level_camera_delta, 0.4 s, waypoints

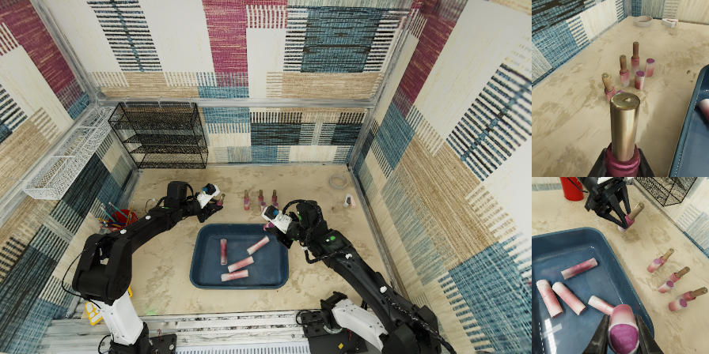R 29 700 394, -70 54 46, 45 -16 88, 24. L -177 774 527, 73 50 47, 50 8 -86, 24. Camera 911, 1 75 66, 100 -2 0

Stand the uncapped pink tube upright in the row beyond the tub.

R523519541475536488476 L544530575506526465476
